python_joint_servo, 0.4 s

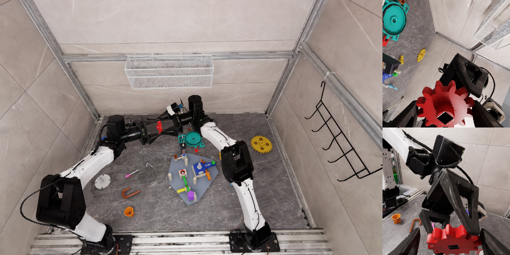R joints 26 135 115 12 -83 -14, 426 84 271, -32 95 -1, 94 32 10, 76. L joints -9 93 64 10 50 -98, 424 101 260, 47 -86 -21, 45 3 89, 65. Camera -104 -50 896, 64 0 -77, -2 -100 -1
right.servo_j([0.447, 2.357, 2.014, 0.203, -1.452, -0.245])
right.gripper.move(0.076)
left.servo_j([-0.165, 1.627, 1.109, 0.166, 0.870, -1.717])
left.gripper.move(0.065)

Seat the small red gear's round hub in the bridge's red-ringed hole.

right.servo_j([0.454, 2.386, 2.021, 0.203, -1.437, -0.233])
right.gripper.move(0.077)
left.gripper.move(0.055)
